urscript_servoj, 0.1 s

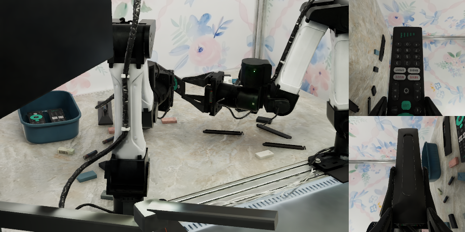R joints 62 97 25 73 24 89, 255 25 168, 79 61 1, 1 0 -100, 43. L joints -32 93 23 69 17 -89, 320 41 169, 64 -77 -1, 1 -1 100, 44. Camera -829 658 639, 80 -44 -40, -48 -88 1
servoj([1.0837, 1.6860, 0.4351, 1.2685, 0.4241, 1.5601]) # right
rq_move(132) # right
servoj([-0.5578, 1.6233, 0.4096, 1.2068, 0.3051, -1.5558]) # left
rq_move(130) # left

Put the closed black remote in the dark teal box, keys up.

servoj([1.0837, 1.6871, 0.4348, 1.2720, 0.4240, 1.5601]) # right
rq_move(71) # right
servoj([-0.5579, 1.6244, 0.4093, 1.2162, 0.3052, -1.5553]) # left
rq_move(170) # left
